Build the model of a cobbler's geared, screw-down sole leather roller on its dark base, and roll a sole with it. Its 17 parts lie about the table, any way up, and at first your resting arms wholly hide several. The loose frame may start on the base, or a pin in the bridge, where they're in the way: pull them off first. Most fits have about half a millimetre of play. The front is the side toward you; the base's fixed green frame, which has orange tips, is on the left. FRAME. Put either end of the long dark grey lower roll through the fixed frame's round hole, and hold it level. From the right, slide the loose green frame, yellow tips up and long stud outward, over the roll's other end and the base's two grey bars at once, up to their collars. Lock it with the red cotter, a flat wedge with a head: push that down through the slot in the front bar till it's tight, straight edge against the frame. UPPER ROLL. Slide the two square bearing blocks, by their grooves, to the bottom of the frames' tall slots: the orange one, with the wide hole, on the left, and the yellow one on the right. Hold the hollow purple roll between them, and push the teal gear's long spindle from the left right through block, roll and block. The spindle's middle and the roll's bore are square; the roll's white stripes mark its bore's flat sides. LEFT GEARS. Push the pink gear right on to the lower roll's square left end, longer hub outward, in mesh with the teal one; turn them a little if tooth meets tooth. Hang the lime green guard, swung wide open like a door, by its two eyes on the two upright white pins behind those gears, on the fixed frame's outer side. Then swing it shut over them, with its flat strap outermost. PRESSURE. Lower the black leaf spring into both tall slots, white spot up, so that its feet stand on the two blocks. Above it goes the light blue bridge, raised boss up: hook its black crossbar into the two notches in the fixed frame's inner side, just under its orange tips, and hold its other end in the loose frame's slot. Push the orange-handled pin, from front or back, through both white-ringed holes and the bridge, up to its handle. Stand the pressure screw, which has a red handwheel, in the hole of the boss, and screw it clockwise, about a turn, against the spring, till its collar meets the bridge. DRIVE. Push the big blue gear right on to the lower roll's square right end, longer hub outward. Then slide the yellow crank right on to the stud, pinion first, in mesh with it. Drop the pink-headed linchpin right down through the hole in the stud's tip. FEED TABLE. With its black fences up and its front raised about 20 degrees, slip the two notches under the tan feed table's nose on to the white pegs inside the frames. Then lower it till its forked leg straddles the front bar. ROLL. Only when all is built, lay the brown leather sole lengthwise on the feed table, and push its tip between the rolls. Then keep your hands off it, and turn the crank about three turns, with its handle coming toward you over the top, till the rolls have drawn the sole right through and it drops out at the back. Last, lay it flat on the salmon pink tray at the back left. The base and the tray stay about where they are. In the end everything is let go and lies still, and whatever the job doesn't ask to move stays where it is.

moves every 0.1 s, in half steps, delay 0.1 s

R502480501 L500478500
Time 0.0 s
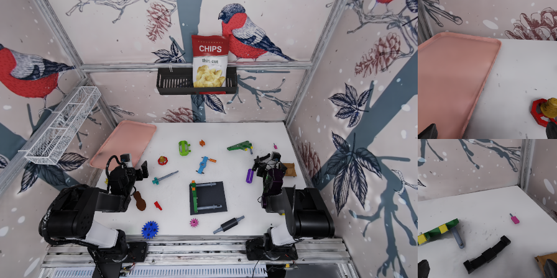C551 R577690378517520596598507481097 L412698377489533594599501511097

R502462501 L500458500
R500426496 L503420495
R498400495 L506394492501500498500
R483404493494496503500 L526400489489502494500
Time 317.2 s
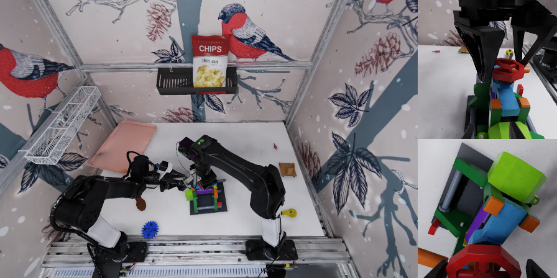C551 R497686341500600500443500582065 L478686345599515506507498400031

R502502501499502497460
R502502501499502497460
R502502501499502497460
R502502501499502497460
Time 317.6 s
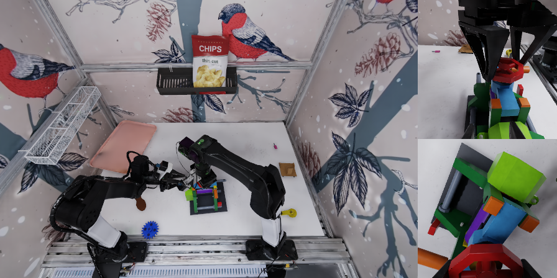C551 R497686341500600500443500582054 L478686345599515506507498400031

R502502501499502497460
hold
hold
hold
hold
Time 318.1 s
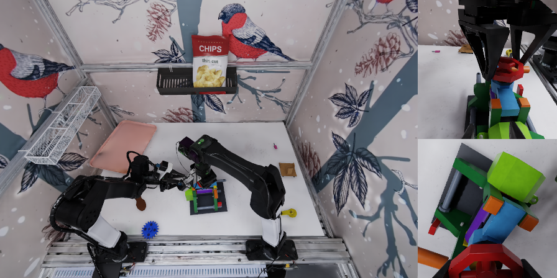C551 R497685341500600500443500582054 L478686345599515506507498400031

R500504500
R500506500
R500506500
R502504501
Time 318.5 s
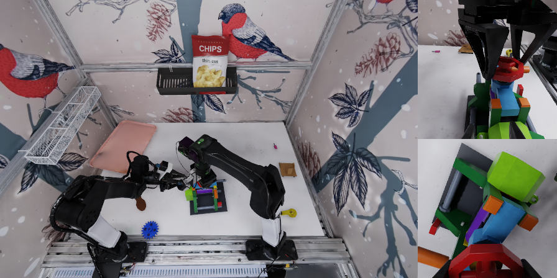C551 R497685341501600500444501583054 L478686345599515506507498400031

hold
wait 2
R502502501502546501490
R503504499503594504490
R503504499503634504490
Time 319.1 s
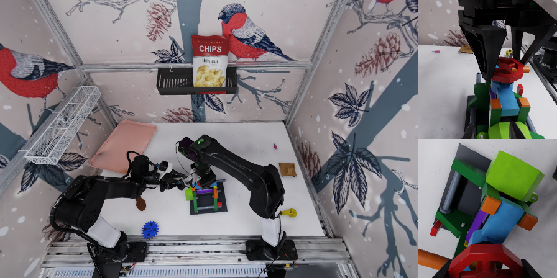C551 R497686341501600499452501588054 L478686345599515506507498400031

R501504498503654504490
R501504498501664503490
R501504498502670501490
R503504499502672501490
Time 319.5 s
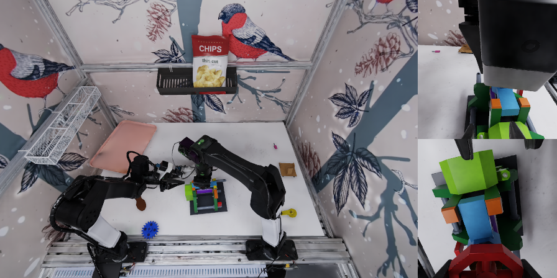C551 R497686343500600499520501598054 L478686345599515506507498400031

R501506498500674500490
R503506499500674500490
R502506501500674500490
R502506501501674498490
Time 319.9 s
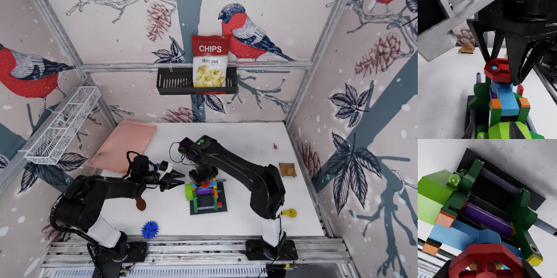C551 R498686343500600499586501552054 L478686345599515506507498400031

R502504501499674497490
R500504500499674497490
R502504501499674497490
R501504498498674499490
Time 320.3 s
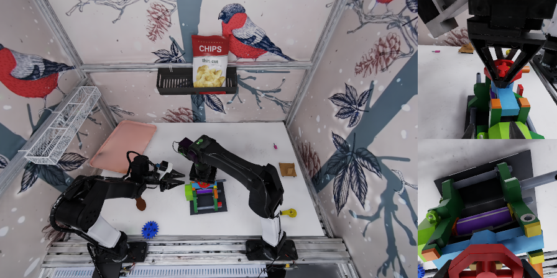C551 R500687343500600498596500472054 L478686345599515506507498400031

R501504498500674500490
R499504497500626500490
R501504498500580500490
R500504500498542499490
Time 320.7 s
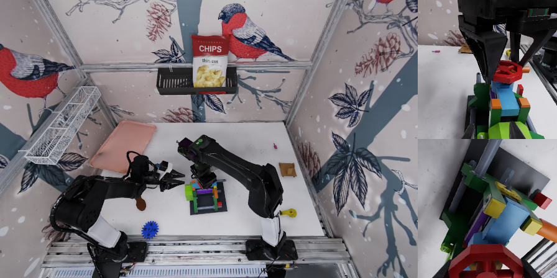C551 R500687342500600499553499415054 L478686345599515506507498400031

R500504500498522499490
R500504500500510500490
hold
hold
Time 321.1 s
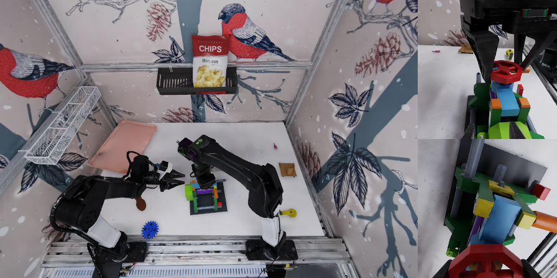C551 R500687342500600499542499409054 L478686345599515506507498400031

hold
hold
R500502500500500500523
R500502500500498500523
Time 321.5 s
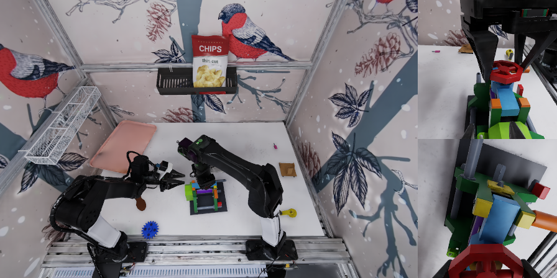C551 R500687342500600499541499409054 L478686345599515506507498400031

R500502500500498500521
hold
hold
hold
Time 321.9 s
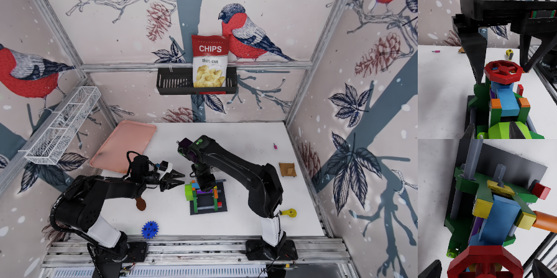C551 R500687342500600499541499409075 L478686345599515506507498400031

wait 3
R501500498500460500500
R501500498500420500500
R501500498499386502500
R498498499501368503500
R498496499501360503500
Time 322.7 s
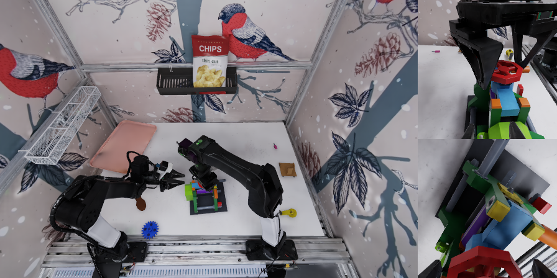C551 R500688342500600498569498428075 L478686345599515506507498400031

R497494501503356504500
R497492501503354504500
R497492501504352505500
R495490502504350505500
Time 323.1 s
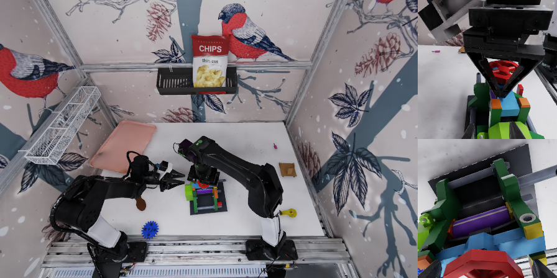C551 R500689342501600496599498487075 L478686345599515506507498400031

R496488503506350506500
R495484504505350507500
R495482504505352507500
R490484511509350509500
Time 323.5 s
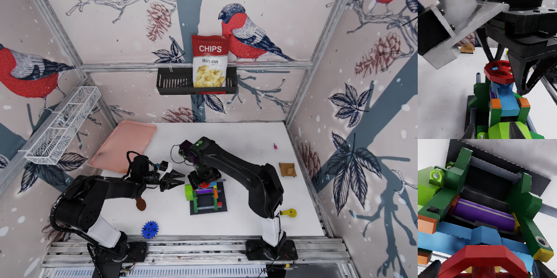C551 R500689341504600493585500553075 L478686345599515506507498400031

R482488517511348513500
R487488511508350511500
R492486507507350508500
R493484505505350507500
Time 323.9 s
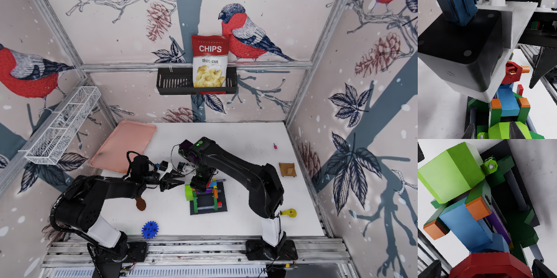C551 R498689342503600496530503595075 L478686345599515506507498400031

R494482503505352507500
R495482504505392507495
R495484504505432507495
R495484504506464506500
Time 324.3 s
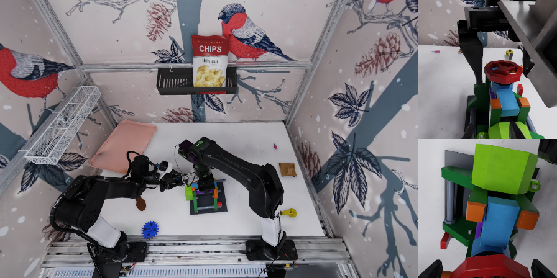C551 R498689341503600498469503595073 L478686345599515506507498400031

R495484502506482506500
R496482500504490505500
R496482500503494506500
R497484501503498506493
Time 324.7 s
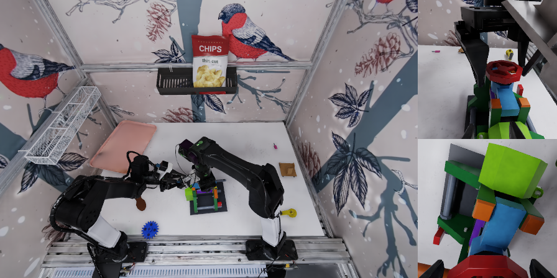C551 R498689341503600498459503591071 L478686345599515506507498400031

R497484501503500506493
R496488498
R498496499
hold
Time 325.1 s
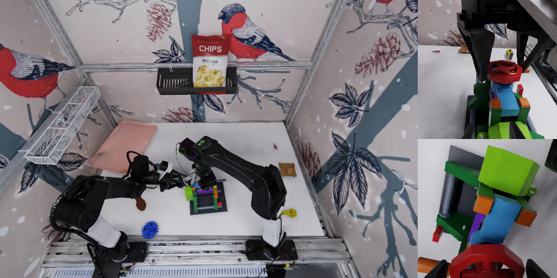C551 R497687342501600501457500591065 L478686345599515506507498400031

R498504499
R498504499498500499460
R499504497498500499460
R499504497498500499460
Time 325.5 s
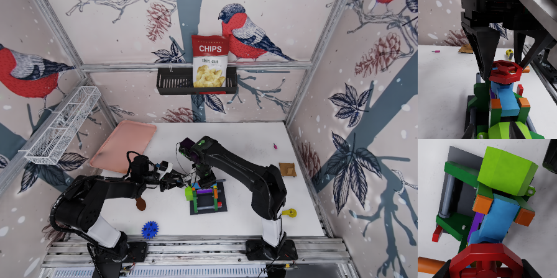C551 R497687342500600501457499591054 L478686345599515506507498400031

R499504497498500499460
R498504499498502499460
hold
hold
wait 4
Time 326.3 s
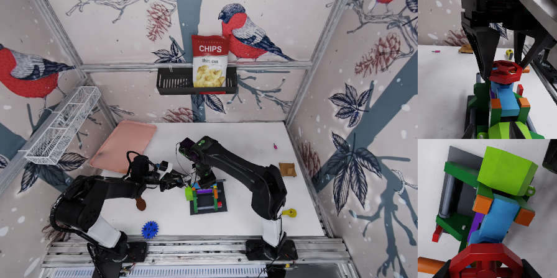C551 R497687342500600501458499591054 L478686345599515506507498400031

hold
R500504500499544497490
R501504498502588496490
R500504500502626496490
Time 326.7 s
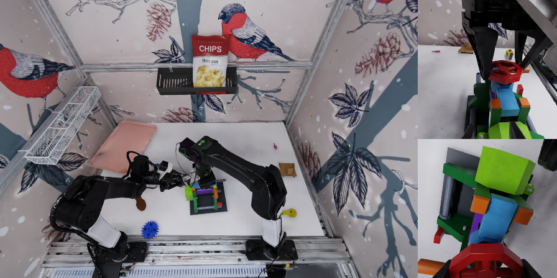C551 R497687342500600501467500594054 L478686345599515506507498400031

R502504501500646496490
R501506503500654496490
R501506503500658496490
R501506503500660496490
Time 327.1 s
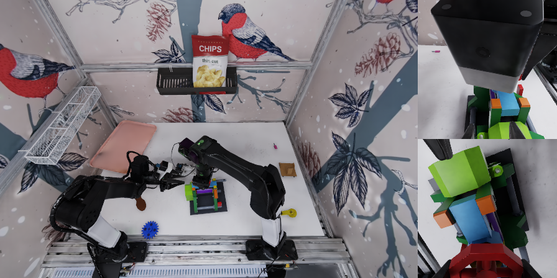C551 R498687342501600499532501595054 L478686345599515506507498400031

R501506503500662496490
R503506504501618494490
R503504504503574495490
R502504505502538496490
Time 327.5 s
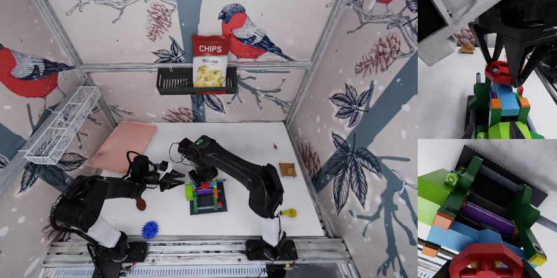C551 R498687343501600497584501554054 L478686345599515506507498400031

R502504505502520496490
R503504504502512496490
R502504505502506496490
R503504504
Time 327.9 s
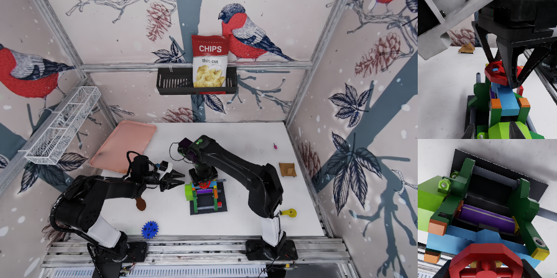C551 R498687343501600497590501543054 L478686345599515506507498400031

R503504504
R501504503
R501504503
R501504503501514498490
R503504504501530498490
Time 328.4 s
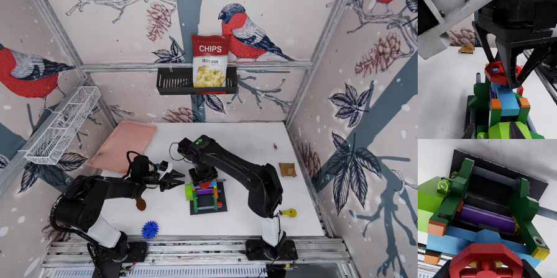C551 R498687343501600497591500542054 L478686345599515506507498400031

R503504504501542498490
R503504504501548498490
R503504504501552498490
R501502503501554498490
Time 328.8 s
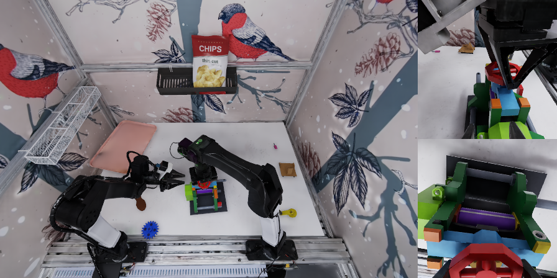C551 R499687343501600496597500525054 L478686345599515506507498400031

R501502503501554498490
R503502504501556498490
R503502504501556498490
R503502504500556500490
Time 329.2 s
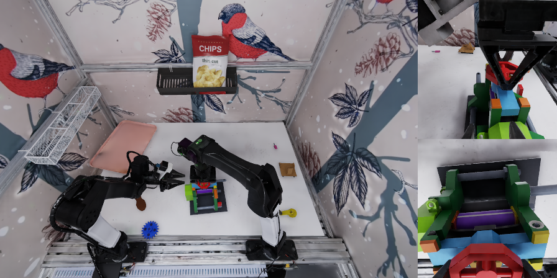C551 R499687343501600496600499500054 L478686345599515506507498400031

R502502501500556500490
R502502501500558500490
R502502501498562499490
R500500500500500500490
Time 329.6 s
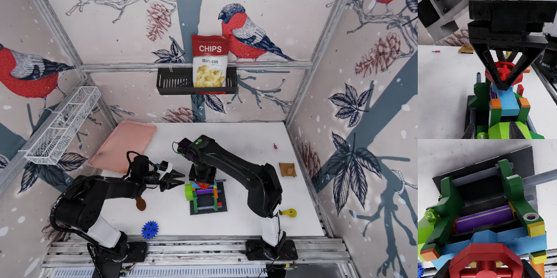C551 R499687343500600496598499481054 L478686345599515506507498400031

R500500500500500500490
hold
hold
R502500501500500500514
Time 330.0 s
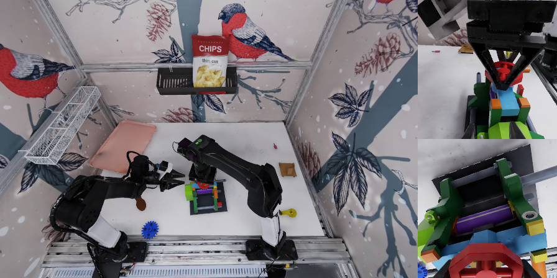C551 R499687343500600496598499479054 L478686345599515506507498400031

R502500501500500500514
R500500500500500500513 L503500520489500503500
R500494500 L505500539478498504500
R500464500 L509496564460498508500
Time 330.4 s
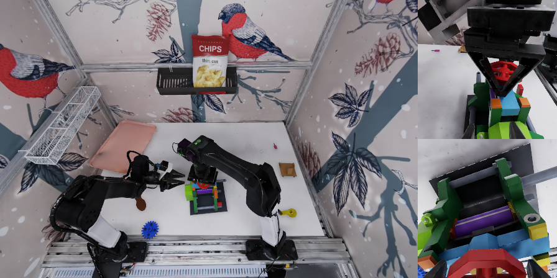C551 R499689343502600495598498479066 L478685346599516506507496400031

R499440502 L512496576444498511500
R473432488499480511500 L511496578429496515500
R452442470495460518500 L505498573419496516500
R433466447488436523494 L500504561409494518500
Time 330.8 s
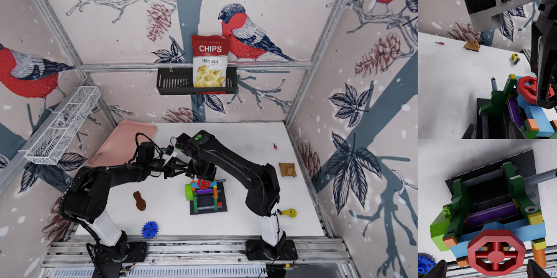C551 R496681344497600498598503481066 L481682360598521504508478403031

R415478430488420527494 L495506552405494518500
R407480428488412535491 L493510539399494519500
R401478430492408541494 L492510532396494517500
R401484439496408546492 L491514522393494518500
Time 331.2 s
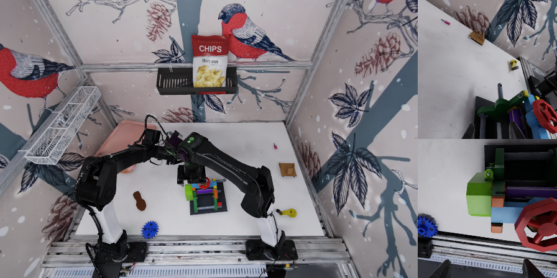C551 R484678335487599490598514514057 L483680372596529497515444418031

R396488445498408551495 L486516513390492519500
R395502454501408553493 L485514503396492517500
R393512462502408556500 L484510496402492514500
R395528472505408559493 L485508490417494511500
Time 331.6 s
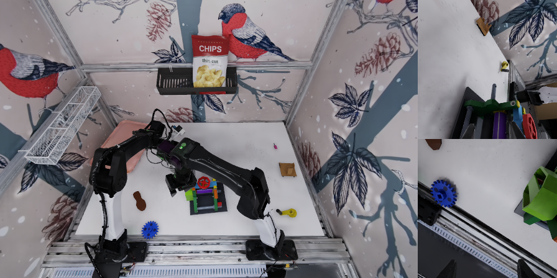C551 R471679327476595478580532551048 L482681379593534487524417450031

R399540478508408563495 L489504487432494509500
R405556486510410566494 L490500485450496505500
R410564491514412568500 L491498486465498502500
R416562492515414574500 L494496490478498499500
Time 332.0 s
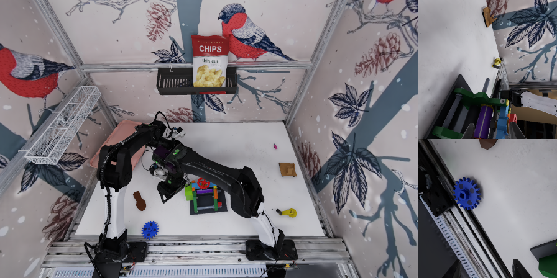C551 R458688324465588467544547577040 L481682379591535480529408474031

R421556490518414577500 L494498494485498499500
R431544486521418581500 L495500497488498496500
R437536482521420584500 L495500497490498497500
R444528473523422585500 L496500498491498495500
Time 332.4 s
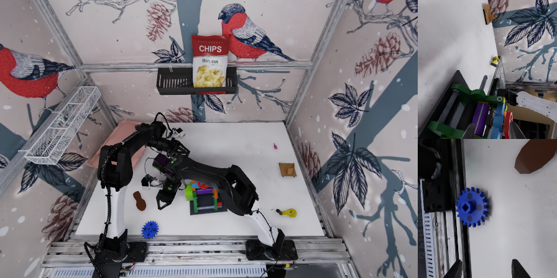C551 R450700321456578456499548588039 L481682378591535478530407478031

R448522466522422586500 L500500500493500496500
R458518460524424587500
R464514456523428589500
R472512454521436584500 L500494500
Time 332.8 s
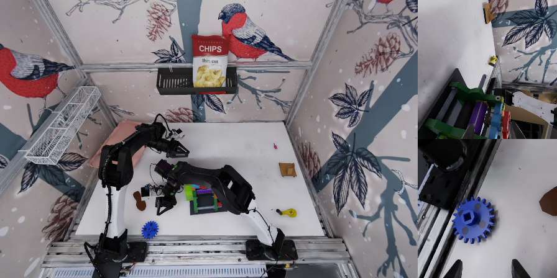C551 R445706317448567447456532584039 L480683378592533477530406483031

R477508454520442578500 L500492500
R481510451515456562500 L502494501
R482512448511466549500
R487504457505478534500
